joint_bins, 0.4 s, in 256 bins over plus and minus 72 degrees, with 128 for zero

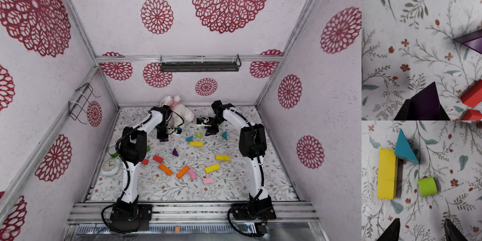R joints 15 134 115 -63 -23 -71, 457 -116 73, 4 41 -91, 100 -3 3, 54. L joints -19 128 107 -70 0 68, 405 166 70, 0 0 -100, -100 -5 0, 29. Camera -128 52 887, 64 0 -77, -1 -100 -1

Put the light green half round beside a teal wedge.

135 143 151 117 142 119 150 127 131 118 140 127 128 51
